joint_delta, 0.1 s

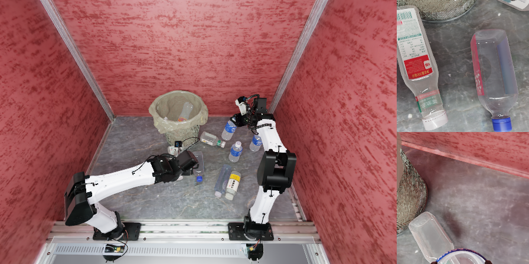R joints -5 109 98 -35 -32 -14, 512 -264 229, 64 46 -61, 45 -87 -18, 29. L joints -61 91 75 -46 -29 -53, 254 10 178, 62 -12 -77, -5 -99 11, 68. Camera -126 -60 885, 64 -1 -77, 0 -100 1

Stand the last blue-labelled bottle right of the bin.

R481556493582578425486 L475589567323430274499
